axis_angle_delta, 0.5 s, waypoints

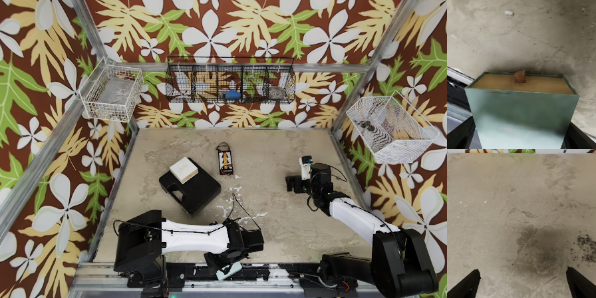R 352 -253 100, 75 10 -66, 10 -99 -5, 94. L 46 62 43, -3 8 -100, 44 -90 -8, 94. Camera -117 67 883, 63 0 -78, 0 -100 0

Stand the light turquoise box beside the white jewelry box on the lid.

right position: 0.0 0.0 0.0
left position: 0.1 -0.5 -1.5; rotation: -0.91 -0.40 0.07 3.9; gripper: 9.5
